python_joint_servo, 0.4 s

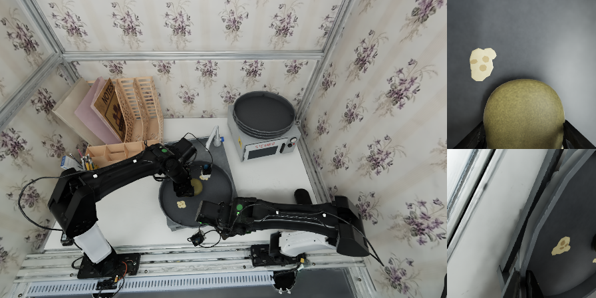R joints 73 68 48 -53 16 -50, 106 -84 111, 35 21 -91, 77 49 41, 5. L joints -45 101 79 -55 10 34, 247 20 109, 5 -27 -96, -98 -18 0, 68. Camera -151 -71 844, 62 -6 -78, -7 -100 2
right.servo_j([1.280, 1.183, 0.830, -0.918, 0.277, -0.877])
right.gripper.move(0.005)
left.servo_j([-0.783, 1.771, 1.382, -0.954, 0.174, 0.596])
left.gripper.move(0.068)

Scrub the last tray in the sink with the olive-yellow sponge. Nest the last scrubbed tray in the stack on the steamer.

right.gripper.move(0.000)
left.servo_j([-0.784, 1.770, 1.386, -0.968, 0.182, 0.597])
left.gripper.move(0.028)
